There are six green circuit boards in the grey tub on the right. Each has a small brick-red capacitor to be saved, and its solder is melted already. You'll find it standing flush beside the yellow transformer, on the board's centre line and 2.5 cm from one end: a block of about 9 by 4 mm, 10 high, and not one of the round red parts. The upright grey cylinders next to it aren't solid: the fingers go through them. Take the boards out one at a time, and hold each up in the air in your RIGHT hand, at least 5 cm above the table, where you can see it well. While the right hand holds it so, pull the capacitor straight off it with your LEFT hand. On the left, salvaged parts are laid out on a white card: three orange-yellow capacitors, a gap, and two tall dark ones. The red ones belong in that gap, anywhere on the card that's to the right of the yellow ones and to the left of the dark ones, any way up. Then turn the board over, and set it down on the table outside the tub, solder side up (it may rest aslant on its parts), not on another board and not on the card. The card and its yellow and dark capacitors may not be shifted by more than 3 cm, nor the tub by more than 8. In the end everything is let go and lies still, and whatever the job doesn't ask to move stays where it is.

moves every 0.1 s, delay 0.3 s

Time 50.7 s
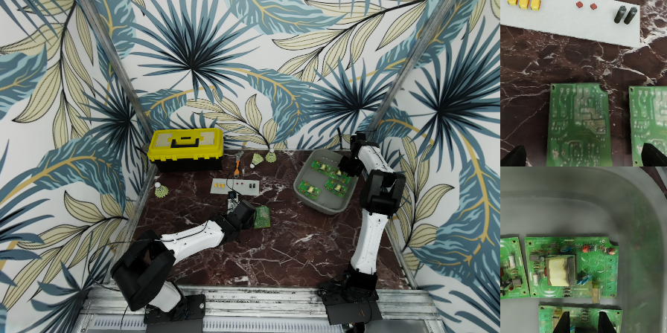C550 R621706406514596525579504438023 L485704351503577564599490507090

R500497503 L497496500
R500497504 L499498500
R500497504
R500498502
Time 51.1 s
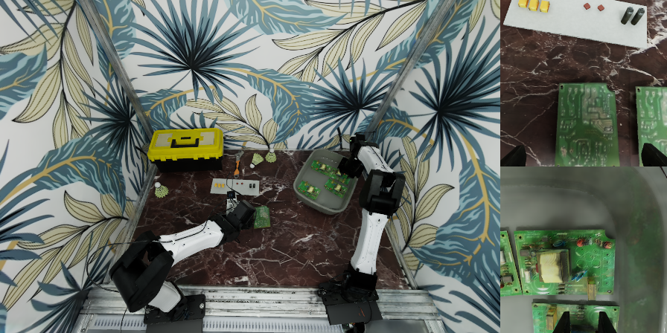C550 R621707404514597522578502438023 L483703351500577564599493509090

hold
hold
hold
R502500500
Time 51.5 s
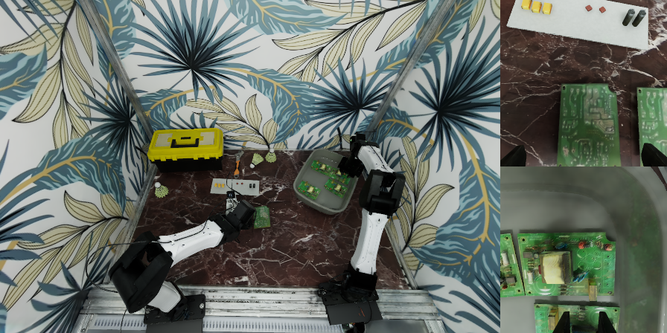C550 R621706405514596522578503438023 L483703351499577564599494509090

R505499500501498499500
R507500500
R509501499500499499500
R506508499499499500500
R503514499497499500500
R501521500496498501500
R500525500495498501500
R500520500496498501500
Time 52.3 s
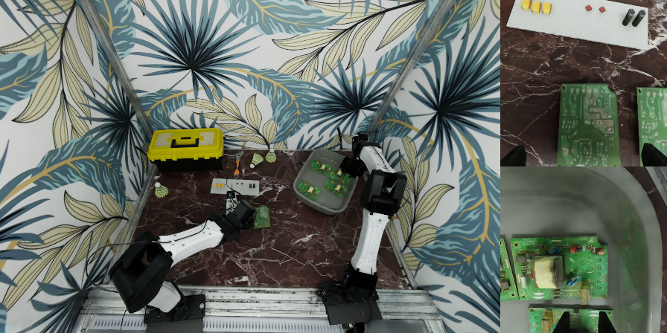C550 R623707404515596522578503437023 L483703351499577564599494509090

R500514500498498500500
R501506501
R501501502
hold
